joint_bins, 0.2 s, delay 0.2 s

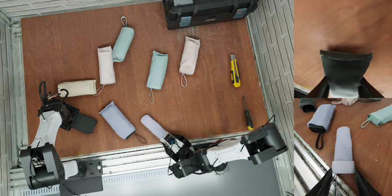R joints 104 67 8 -4 46 52, 71 -100 26, 60 49 -63, 64 -77 2, 52. L joints 4 90 44 -45 0 -55, 228 318 22, -2 0 -100, 85 -53 -1, 52. Camera 67 4 1193, 17 -3 -98, -15 -99 1

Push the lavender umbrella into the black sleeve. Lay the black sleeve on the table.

109 110 128 133 116 110 109 113 130 140 118 128 119 113
